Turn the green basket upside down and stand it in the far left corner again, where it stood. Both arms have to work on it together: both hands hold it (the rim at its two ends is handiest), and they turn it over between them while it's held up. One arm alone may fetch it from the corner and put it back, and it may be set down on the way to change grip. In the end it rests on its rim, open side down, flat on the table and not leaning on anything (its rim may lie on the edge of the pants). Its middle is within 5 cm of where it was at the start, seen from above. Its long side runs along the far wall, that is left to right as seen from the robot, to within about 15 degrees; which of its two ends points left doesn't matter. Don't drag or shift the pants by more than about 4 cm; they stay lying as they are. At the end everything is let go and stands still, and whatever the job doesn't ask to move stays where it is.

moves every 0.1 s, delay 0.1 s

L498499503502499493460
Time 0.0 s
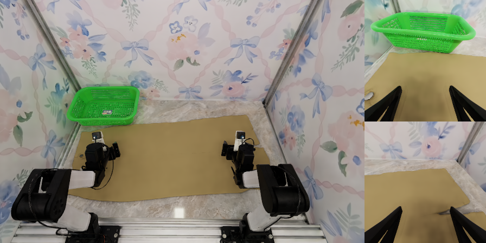C551 R561701375507538592600498494093 L402702373482545587598499520084

L495497506505498486460
L491494512509496476464
L491491517513495468484
L493486523516495463492
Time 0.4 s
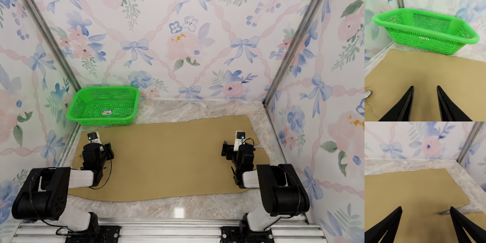C551 R561701375507538592600498494093 L398704373485546588595482526039

L494480527519496460500
L494475530521496459500
L494474530522496459500
L494474531522496459500
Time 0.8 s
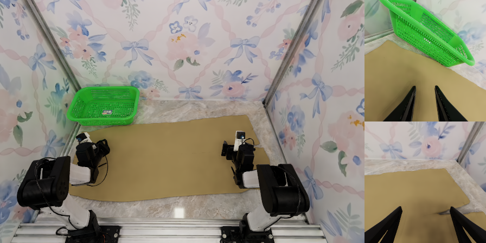C551 R561701375507538592600498494093 L394703380493538592578444529039

L494473531522495459500
L492472532522495459500
L490471533522495459500
L489472536522495459500
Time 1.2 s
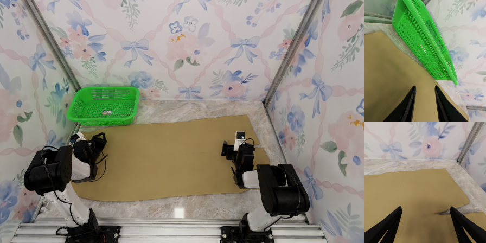C551 R561701375507538592600498494093 L391701388497525597547415523039

L488473539522495459500
L490475538520496465500
L491477536517496471500
L493481530513498479500
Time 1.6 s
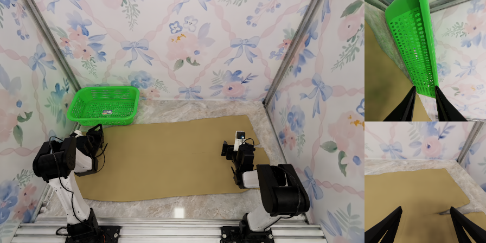C551 R561701375507538592600498494093 L387697400497510599513401510039

L495485525510498486500
L496490518507499491500
L497494513504499495500
L499496508503499497500
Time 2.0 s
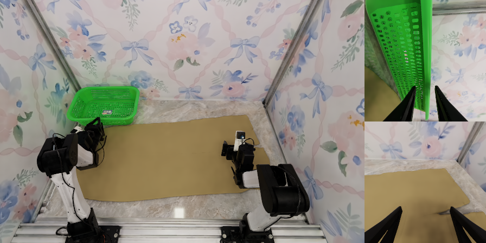C551 R561701375507538592600498494093 L385694406497504600501400504039

L499497505
L500499504
L501500503
L501500503
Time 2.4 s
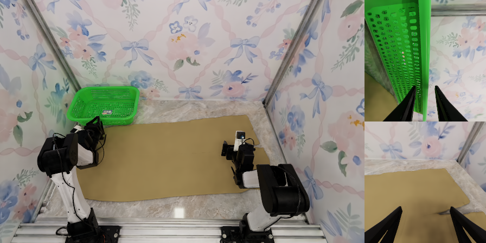C551 R561701375507538592600498494093 L385694407496503600500400503039

L501500503
L501499503
L500497502
L500496501
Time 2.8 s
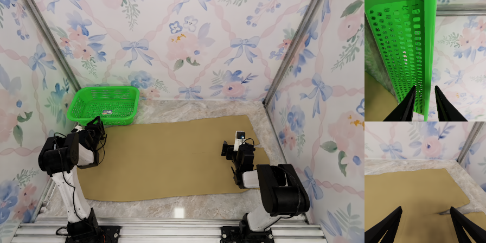C551 R561701375507538592600498494093 L385694408496503600499400503039

L499496500
L500498500
hold
hold
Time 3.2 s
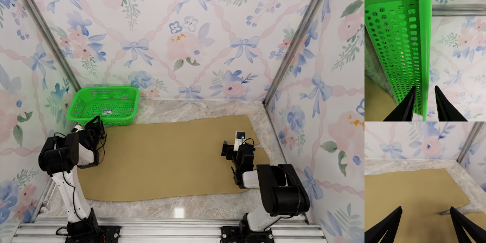C551 R561701375507538592600498494093 L385693408496502600500400502039

hold
hold
R500500500500500500470 L500501500500500500461
R500500500500500500470 L500501500500500500461
R500500500500500500485 L500501500500500500484
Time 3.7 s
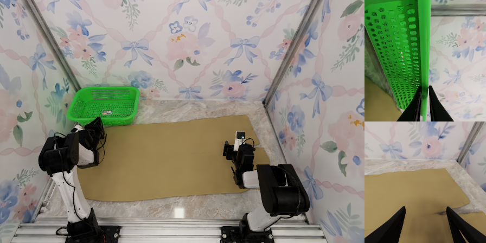C551 R561701375507538592600498494064 L385693408496501600500400501010

L500502500499500500491
L500502500499500500491
L500502500499500500491
R496497496496498502500 L503490496499502500491
R491495493493495505500 L507478491499503500491
R484485486486490511500 L522462477499511500491
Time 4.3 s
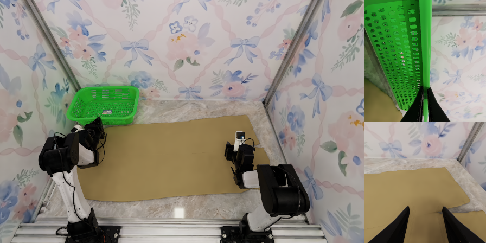C551 R560702373505542591600498495064 L385692408496501600500400501010

R477474483482486516500 L536448462500519500491
R473471478477483520500 L552447452501529501491
R472479472471482522500 L561448448504535501491
R470493464466481523500 L566457446505539502491
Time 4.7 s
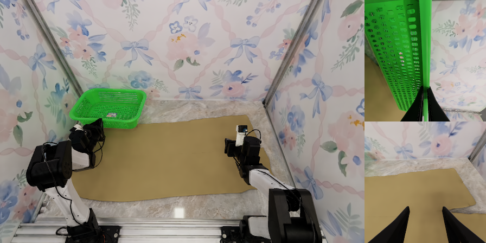C551 R555688372486550585599513508064 L397681395516506599499400506010

R468498460465480523500 L569465443505542502491
R468495458467481523500 L570473442505543502491
R468488460470481522500 L570476440505544502491
R468486462472482521500 L569480438506544503491
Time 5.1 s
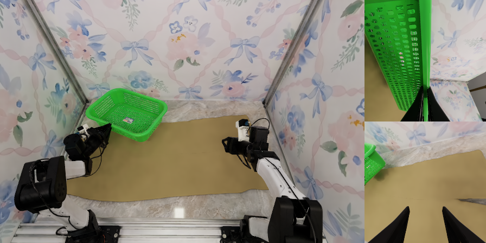C551 R549682365462566564592537516064 L414675380551505586499400507010

R469487463472481520500 L570482436507544503491
R468488462473481519500 L570486435507544503491
R469486462473481519500 L567490434506544502491
R465485459472480519500 L561493436506541502491
